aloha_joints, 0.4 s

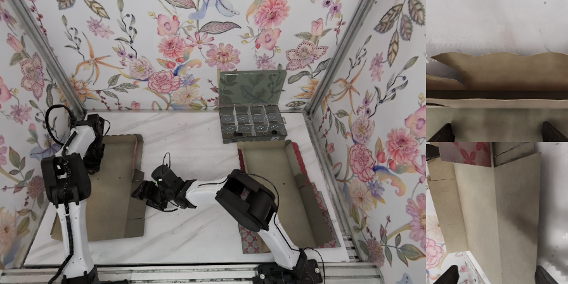R joints 53 126 76 14 -21 74, 294 178 54, 17 81 -57, -11 -56 -82, 69. L joints 4 146 124 -67 -21 -86, 488 401 19, 1 37 -93, 100 0 1, 80. Camera -108 -28 900, 60 -8 -79, -11 -99 2
[0.066, 2.545, 2.164, -1.161, -0.370, -1.495, 0.84, 0.929, 2.200, 1.319, 0.240, -0.361, 1.298, 0.73]

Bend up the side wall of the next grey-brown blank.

[0.070, 2.557, 2.161, -1.160, -0.348, -1.499, 0.85, 0.927, 2.200, 1.317, 0.260, -0.362, 1.300, 0.74]
